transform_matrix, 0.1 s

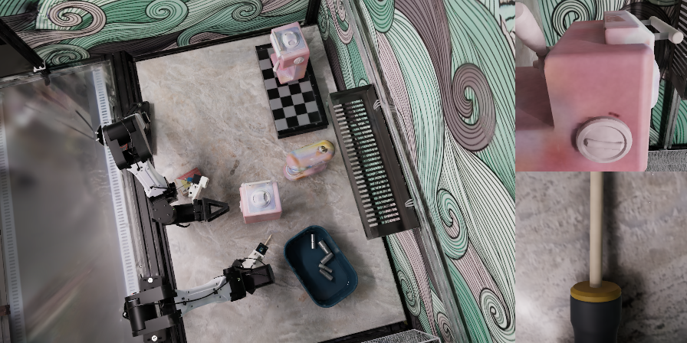R 315 -225 19, 16 19 -97, 76 -65 0, 39. L 269 -31 152, 100 2 -1, 1 -4 100, 63. Camera 343 -236 1417, 3 23 -97, 99 -13 0
right matrix: 0.630 0.760 0.160 0.315 0.736 -0.650 0.188 -0.225 0.247 -0.001 -0.969 0.019; gripper: 0.039
left matrix: -0.016 0.008 1.000 0.269 0.999 -0.044 0.016 -0.031 0.045 0.999 -0.008 0.152; gripper: 0.063

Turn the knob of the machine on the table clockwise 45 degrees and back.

right matrix: 0.630 0.759 0.160 0.315 0.736 -0.651 0.187 -0.225 0.247 0.000 -0.969 0.019; gripper: 0.040
left matrix: -0.014 0.012 1.000 0.271 0.999 -0.048 0.015 -0.032 0.048 0.999 -0.012 0.151; gripper: 0.064
